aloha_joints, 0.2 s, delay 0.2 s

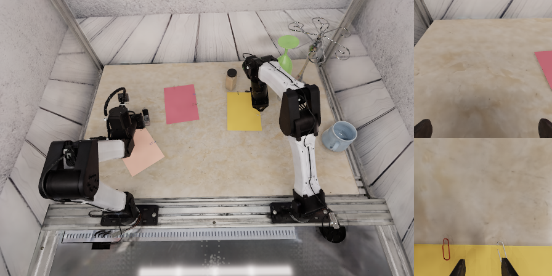R joints 17 137 118 -74 13 110, 446 -218 41, 3 -23 -97, -100 6 -4, 34. L joints 0 89 27 36 -7 0, 400 327 90, 89 13 -43, 12 -99 -6, 95. Camera -122 9 825, 47 1 -88, -1 -100 -2
[0.000, 1.545, 0.465, 0.635, -0.127, -0.006, 0.99, 0.293, 2.383, 2.052, -1.293, 0.225, 1.914, 0.36]

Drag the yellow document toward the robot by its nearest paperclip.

[0.000, 1.545, 0.465, 0.635, -0.127, -0.006, 0.99, 0.304, 2.414, 2.088, -1.359, 0.232, 1.926, 0.36]
